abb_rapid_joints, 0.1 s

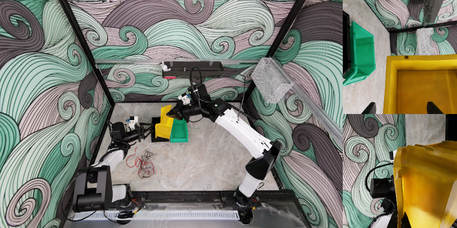R joints 40 102 110 -45 -31 66, 311 73 355, 20 84 -51, -7 -51 -86, 5. L joints 4 74 31 28 61 -67, 326 178 217, 53 -84 -13, -7 -19 98, 59. Camera -129 61 880, 64 0 -76, 0 -100 0
T_ROB_R: MoveAbsJ [40.1,101.9,110.2,-45.2,-31.1,66.5], vmax, fine, tool0;
T_ROB_R: g_MoveTo 4.9;
T_ROB_L: MoveAbsJ [4.3,74.4,30.6,28.2,60.9,-67.2], vmax, fine, tool0;
T_ROB_L: g_MoveTo 58.9;

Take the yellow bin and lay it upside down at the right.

T_ROB_R: MoveAbsJ [39.0,105.9,118.0,-64.3,-28.5,52.3], vmax, fine, tool0;
T_ROB_R: g_MoveTo 0.0;
T_ROB_L: MoveAbsJ [4.2,74.5,37.8,16.5,53.4,-57.1], vmax, fine, tool0;
T_ROB_L: g_MoveTo 60.4;
